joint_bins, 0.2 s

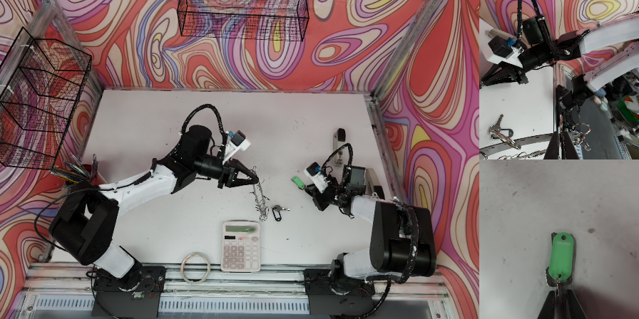R joints -7 85 25 2 -34 -41, 292 -247 19, 50 50 -71, 69 -72 -2, 9. L joints -35 91 54 12 64 -19, 227 -46 218, -21 -96 -18, -74 4 67, 2. Camera -123 -5 932, 50 0 -87, 1 -100 1

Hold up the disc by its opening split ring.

127 128 128 127 127 128 23 128 128 128 128 128 128 0
